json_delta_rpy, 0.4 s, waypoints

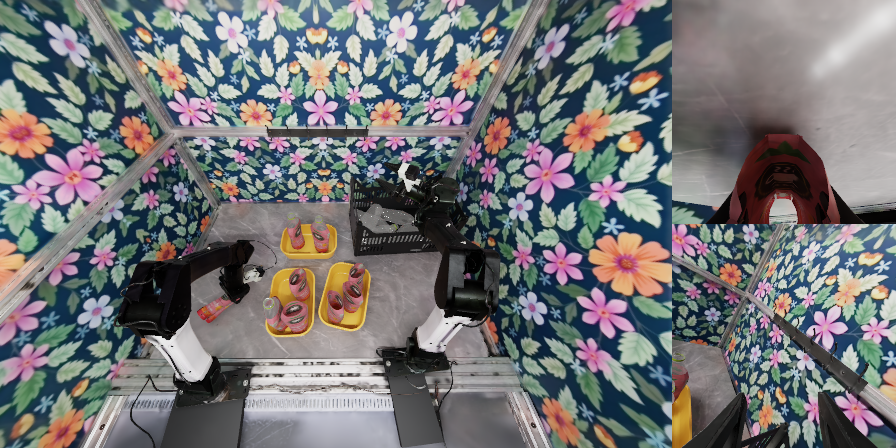R 463 -259 392, 58 79 19, 64 -59 49, 52. L 268 300 23, -20 30 -93, -78 -63 -3, 41. Camera -56 -50 803, 63 -7 -78, -11 -99 0

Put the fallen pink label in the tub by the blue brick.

{"right": {"position": {"x": -0.3, "y": 0.2, "z": -0.1}}, "left": {"position": {"x": -2.0, "y": -2.4, "z": 37.6}, "rotation": {"roll": -3.0, "pitch": -0.7, "yaw": -1.3}, "grip": 0.43}}
